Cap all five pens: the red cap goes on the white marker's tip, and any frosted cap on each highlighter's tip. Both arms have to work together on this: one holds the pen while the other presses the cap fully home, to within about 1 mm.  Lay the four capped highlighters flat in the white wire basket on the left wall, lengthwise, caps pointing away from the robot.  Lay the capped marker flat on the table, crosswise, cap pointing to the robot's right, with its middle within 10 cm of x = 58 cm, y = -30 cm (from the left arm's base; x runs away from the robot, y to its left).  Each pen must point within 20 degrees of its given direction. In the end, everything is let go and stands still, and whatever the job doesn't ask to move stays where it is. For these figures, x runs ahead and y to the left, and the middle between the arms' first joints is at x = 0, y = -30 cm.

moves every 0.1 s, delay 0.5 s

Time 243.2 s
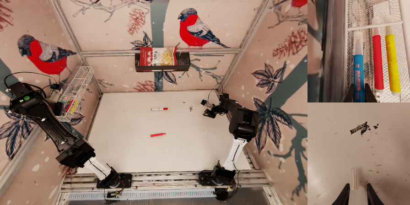C550 R600713394461586533557495582028 L372635351476582552596529499014

L497503528503498503490
L496502521503498502490
L496501513503498502490
L497502509
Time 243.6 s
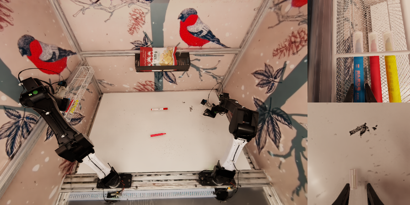C550 R600713395461586533557495582028 L372638361476582552596529498014

L499502508502498497490
L502502507502498493490
L505502507503499489490
L510504506503499487490
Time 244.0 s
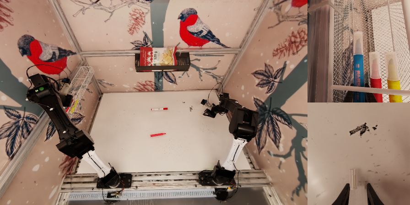C550 R600713395461586533557495582028 L372639367475581552595530499014

L510505503502500488490
L508505501501500491490
L507502501501500494490
L506502501501500495490
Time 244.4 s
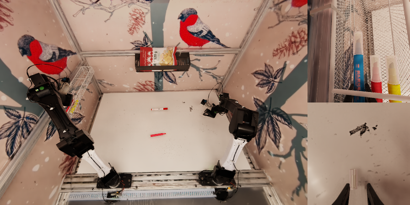C550 R600713395461586533557495582028 L372639369477581554596527500014

L506502502501500496490
L505502502501500496490
L504502501500500497490
L503502501
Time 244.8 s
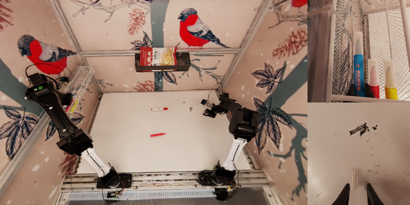C550 R600713395461586533557495582028 L373640369482582554598521501014

L502502501
hold
hold
hold
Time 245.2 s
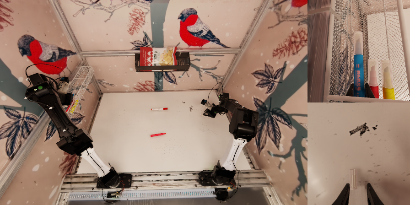C550 R600713395461586533557495582028 L374640369484582555598518502014

hold
R497505499499499500500 L500499500500501500514
R495510498498499501500 L500499499500500501508
R494515497496498501500 L500495497501500501505
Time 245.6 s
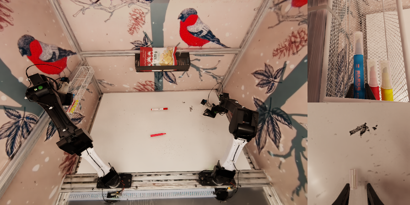C550 R600713395461586533557495582028 L374640369485582555599517502014

R494518496495498501500 L502495494500501501500
R496517496496499501500 L503487490502500503500
R498513497497499501500 L504480486504499504500
R500509497 L506470480506499506500
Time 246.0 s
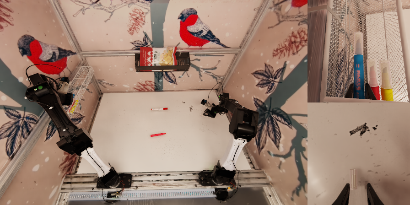C550 R600713395461586532557495582028 L374639370484582556598517503023

R500509498498500501500 L507460476508498508500
R500508498 L509456466512501509500
R500507498 L511459458514504508500
R500505498 L520463454516508507500
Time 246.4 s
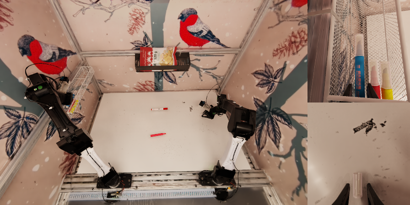C550 R598718394460587528556499583028 L374639369484582555598517503021

R500504498 L528461460518511509500
R500505498 L550471477516516505505
R500505497 L566480490512519502505
R500505497 L574494498509522498507
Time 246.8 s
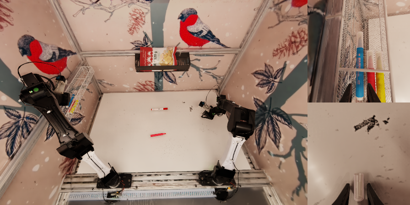C550 R598719393459587527556501583028 L377631360481577560598520506021

R500505497 L578505502507523496500
R500504497 L574517502503523497500
R500503497 L571523503502522500500
R499502498 L566528505502520502500
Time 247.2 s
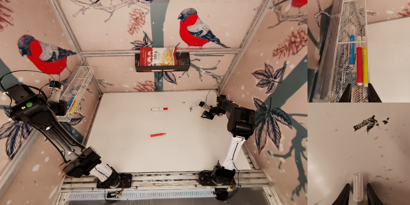C550 R598719394459587527556500583028 L389623347485568571597522500026

R499502498 L561533505502518503500
R499502498 L554536506502515504500
R499502498 L549538508502514505500
R499502498 L547539511502513505500
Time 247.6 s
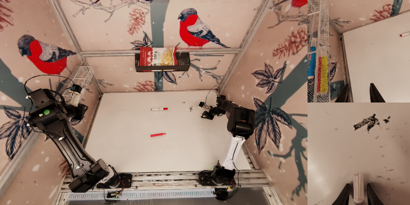C550 R598720393459587527556500583028 L415629347508568573595516474030

R499502497 L547539512502513504500
R500502497 L548539513503514504500
R500501497 L548539513503514503500
R500502497 L549538514504514503500
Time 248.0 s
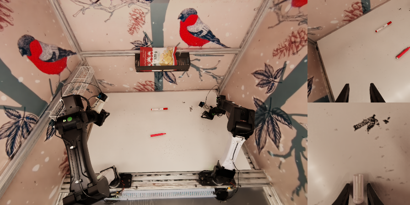C550 R598720394459587527556500583028 L439644347527571565586514450030

R499502497 L551538515504514502500
R500501497 L553541516504515501500
R500501498 L554542516503515501500
R501501498 L554541516504515500500
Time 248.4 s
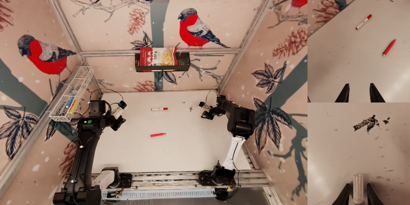C550 R598720394459587528556500583028 L458660348539575554572511432030

R500501498 L556540517504516500500
R501501498 L555543516504516499500
R501501499 L555545514504518498500
R501501498 L544545511504517498500
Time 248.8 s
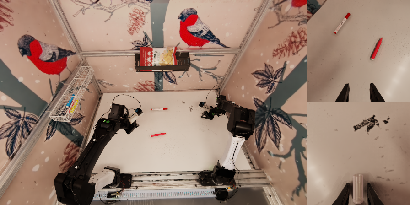C550 R598720394458587528556500583028 L476676348548578541556509417030

R501501499 L535544509504518497500
L524538508504516496500
L518536506504515496500
L513525503504512496500
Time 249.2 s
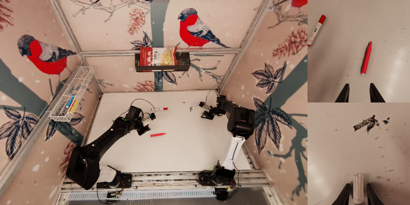C550 R598720394458587528556500583028 L493693351553580528540505408030

L509517501504510497500
L506506501504507497500
L504502500504505497500
L502501499503503498500
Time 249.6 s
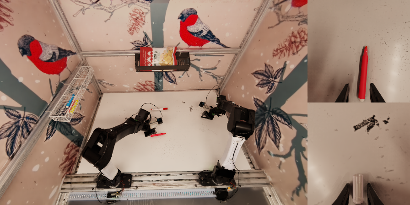C550 R598720394458587528556500583028 L501708353557580517526503403030

L501501499502502499500
L500502498
L499502498
L499502497
